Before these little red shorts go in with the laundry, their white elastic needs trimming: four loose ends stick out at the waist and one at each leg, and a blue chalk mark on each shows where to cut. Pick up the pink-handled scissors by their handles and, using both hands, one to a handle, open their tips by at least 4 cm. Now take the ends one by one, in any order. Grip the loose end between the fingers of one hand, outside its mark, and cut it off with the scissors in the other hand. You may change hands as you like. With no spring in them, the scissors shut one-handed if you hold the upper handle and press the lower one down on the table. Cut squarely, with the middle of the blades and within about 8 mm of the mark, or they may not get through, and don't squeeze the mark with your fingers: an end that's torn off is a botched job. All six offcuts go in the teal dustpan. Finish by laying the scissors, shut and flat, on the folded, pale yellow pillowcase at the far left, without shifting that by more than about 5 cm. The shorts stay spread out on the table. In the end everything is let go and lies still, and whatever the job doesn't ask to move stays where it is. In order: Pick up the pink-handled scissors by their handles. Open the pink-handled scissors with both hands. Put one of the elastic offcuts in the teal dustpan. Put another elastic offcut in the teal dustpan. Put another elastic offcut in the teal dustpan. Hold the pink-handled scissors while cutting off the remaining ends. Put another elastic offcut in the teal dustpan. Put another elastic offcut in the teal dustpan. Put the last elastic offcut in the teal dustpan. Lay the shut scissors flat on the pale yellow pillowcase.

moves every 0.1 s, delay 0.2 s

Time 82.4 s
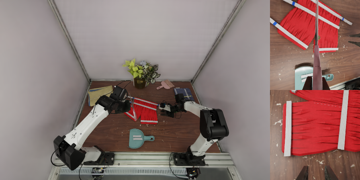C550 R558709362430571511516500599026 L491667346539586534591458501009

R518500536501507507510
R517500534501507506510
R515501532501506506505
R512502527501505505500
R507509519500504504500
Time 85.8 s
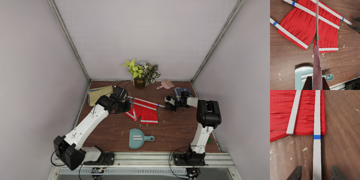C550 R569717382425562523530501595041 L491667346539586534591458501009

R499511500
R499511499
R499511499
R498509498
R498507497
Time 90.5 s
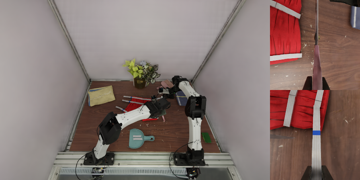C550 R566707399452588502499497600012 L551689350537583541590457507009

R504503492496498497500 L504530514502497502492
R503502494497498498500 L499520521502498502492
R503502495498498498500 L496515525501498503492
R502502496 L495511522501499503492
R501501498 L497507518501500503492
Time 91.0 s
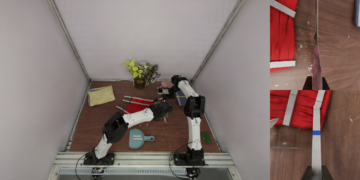C550 R566708397454589499497500600012 L554699354536583543589456510009

L498506512501501503492
L500506511501502503492
L498508509501502503492
L498510508502501503492
L498511507504500503492
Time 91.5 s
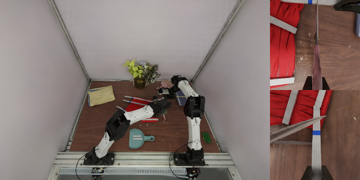C550 R567708396455589497496501600012 L554699360535582545589456510009

L500513504506498504492
L500514502508497504492
L498515500507497505492
L496514499505498505492
L495512500503498505492
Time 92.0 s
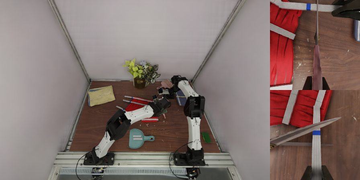C550 R567708396455589498496501600012 L555700362535580549589455510009

L494512500503498505492
L494512500502498505492
L494512500502498505492
L494511500502498504492
L494509500501499504492
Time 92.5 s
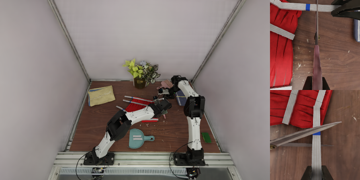C550 R567708396455589498496501600012 L556701362534579551589456509009

L495506500
L499503499
L500501498
L500501498
L500501498
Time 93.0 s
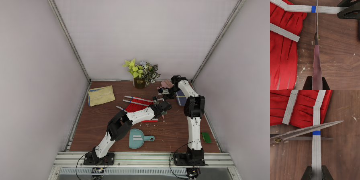C550 R567708396455589497496501600012 L554703363531579553590458510009

L500501498
L500501498
L500500498
hold
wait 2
L502499499
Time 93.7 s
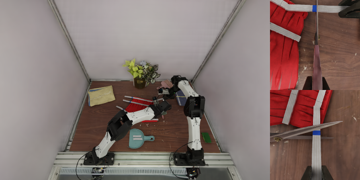C550 R567708396455589497496501600012 L554703363530579553591459510009

L502499499
L502499499
L502499500
L502499500
L501498500
hold
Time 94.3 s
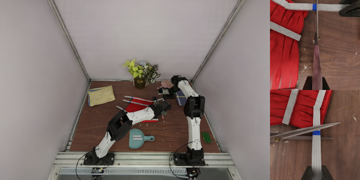C550 R567708396455589497496501600012 L554703362530580552591459510009

L501500500504498499492
L500502500508496499492
L500504500510495500492
L500502501511494500492
L501497504511493499492
L500498506511492499492
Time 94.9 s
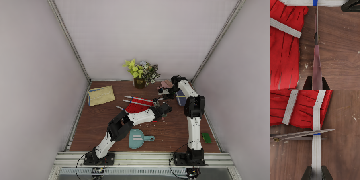C550 R567708396455589498496501600012 L554706360529578556591460508009

L499500506511492499492
L499502506511492499492
L498504506511492499492
L499505506511492500492
L499505506511492500492
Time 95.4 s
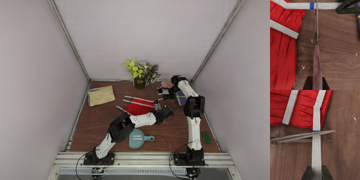C550 R567708396455589498496501600012 L556707360527572564591459507009

L498504505511491500492
L496502506509492499492
L495500506506494499492
L494498506505495499492
L494498506504495499492
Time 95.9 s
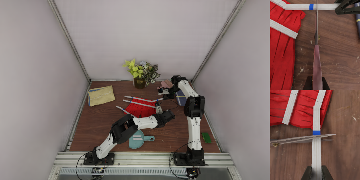C550 R567708396455589498496501600012 L557709359524567570591459507009

L494498506504495499492
L494498506504495500492
L495497506504495500492
L495497505503496500492
R502501499 L496497505503497500492
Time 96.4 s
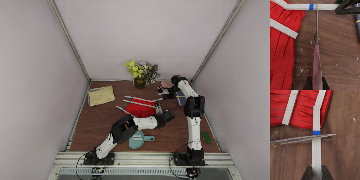C550 R566708396454589498496501600012 L557709359524566572590458508009

R503501499 L497498503502498501492
R503501499 L497497503502498501492
R503501499 L497498503
R503501499 L497497503
R503501499 L497498503
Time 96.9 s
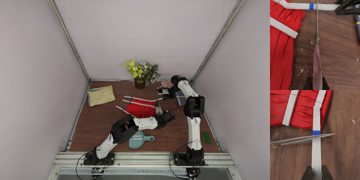C550 R566708396453588498496500600012 L557709359524565573590457509009

R503501499 L497498503
R502501499 L497498503
R502501499 L497498503
R502501499 L498498503
R502501499 L498498503
R502501499 L498498503
R501501499 L498498503
R501501498 L498498502
R502501498 L499498502
R502501498 L499498502
R502501498 L499498502
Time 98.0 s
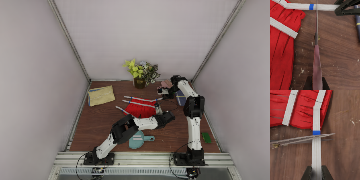C550 R565708396453588498496500600012 L557709359523564573590458509009

R502501498 L496493504494503500492
R502501498 L494487506487506499492
R502501498 L491482507481509498492
R502500498 L491478507476511495492
R501499497 L491475503473512494492
R500499496 L493472498472514493492
R499499496 L501477490480511492492
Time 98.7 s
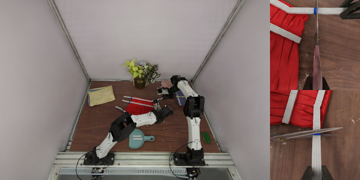C550 R566709397455589499496499600012 L552707365523575562592463511009

R499499497 L507483483488508492492
R500498498 L511488480496505493492
R500497499 L512489480499503493492
R500497500 L511489482499503493492
R500497502 L511488484498503492492
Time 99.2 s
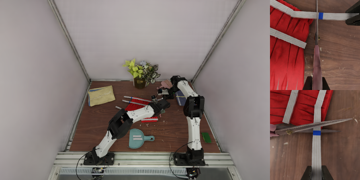C550 R566709395455589496496502600012 L550705366524581554593465511009

R499497504 L510486487496503491492
R499497504 L510486487496503491492
R499497504 L510486487495503491492
R499497504 L510486487495503491492
R500498504 L510486488495504492492
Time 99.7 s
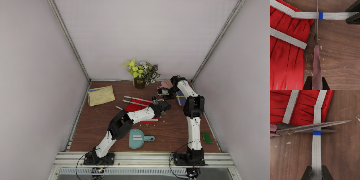C550 R566709395455589496496503600012 L551706365524580555593465510009

R501498505 L511488489496504492492
R501499505 L511490491496504493492
R500500505 L511493493497504495492
R500500504 L510495495498503496492
R499500504 L508497497499503497492
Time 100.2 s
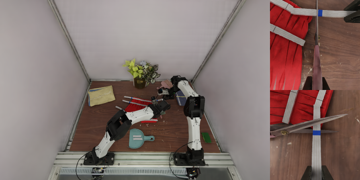C550 R566708395454589496496503600012 L551703363528580553591461512009

R498500504 L507498498500502498492
R497500503 L506498500
R497499502 L505499500
R497499501 L503500501
R497499500 L503500501
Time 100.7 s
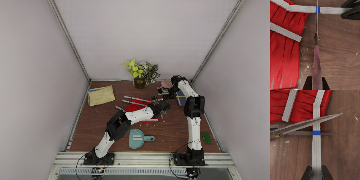C550 R567709396455590497496501600012 L552702362530580552591459511009

R497500500 L502500501
R497500499
R498501499 L501502501
R498501498 L500503500
R498501498 L500503500
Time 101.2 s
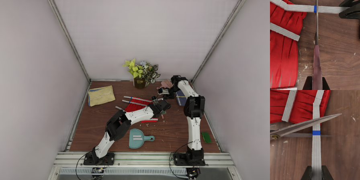C550 R567708396455590498496500600012 L552702363531580552590458511009

R498501498 L500503500
R498501498 L500503500
R499501498 L500503500
R499501498 L500505500
R499501498 L501507500502500501492
R499501498 L501509499503499502492
R499501498 L501512499503498502492
R500501498 L498516499505497503492
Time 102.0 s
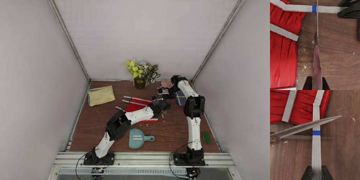C550 R566708396455589498496500600012 L554701362532579553590457509009

R500502499 L498518499507496503492
R500502499 L499519499508495503492
R500502499 L499518500508494503492
R501502499 L499518500508494503492
R501502499 L499518500508494503492
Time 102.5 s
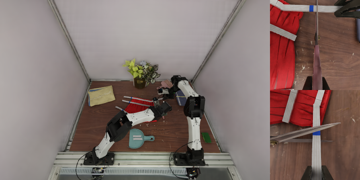C550 R566708396454589498496500600012 L554703361530576558590458508009

R501502499 L499518501509494502492
R500502499 L499518501509493502492
L499518501509493502492
R501502499 L498517501509493502492
R501502499 L498517502510493502492
